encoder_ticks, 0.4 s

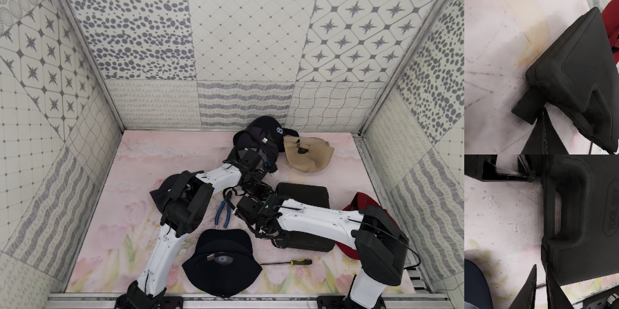R joints 57 102 71 -61 21 62, 218 -84 68, 27 -23 -94, -12 -97 20, 14. L joints -36 135 101 -31 37 2, 364 -89 25, -10 -68 -72, -69 -48 55, 0. Camera -109 69 884, 63 -1 -78, 0 -100 1
2692,3207,2853,1354,2286,2753,14,1637,3584,3192,1690,2469,2069,0

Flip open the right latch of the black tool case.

2692,3227,2838,1345,2246,2756,14,1639,3604,3193,1702,2442,2066,0
